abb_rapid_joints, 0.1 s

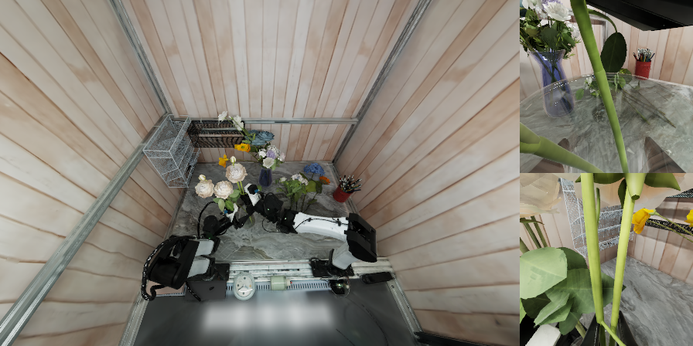R joints 63 93 61 27 12 3, 269 130 282, 63 77 -11, 77 -64 -4, 13. L joints -15 76 3 73 40 0, 251 125 165, 57 -82 0, -82 -57 0, 67. Camera -110 63 897, 64 -2 -77, -3 -100 1
T_ROB_R: MoveAbsJ [62.7,93.1,60.5,26.7,11.7,2.6], vmax, fine, tool0;
T_ROB_R: g_MoveTo 12.8;
T_ROB_L: MoveAbsJ [-14.8,75.7,3.3,73.0,40.2,0.0], vmax, fine, tool0;
T_ROB_L: g_MoveTo 67.1;

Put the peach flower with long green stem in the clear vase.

T_ROB_R: MoveAbsJ [62.7,95.1,60.3,28.5,10.6,3.4], vmax, fine, tool0;
T_ROB_R: g_MoveTo 0.0;
T_ROB_L: g_MoveTo 26.3;
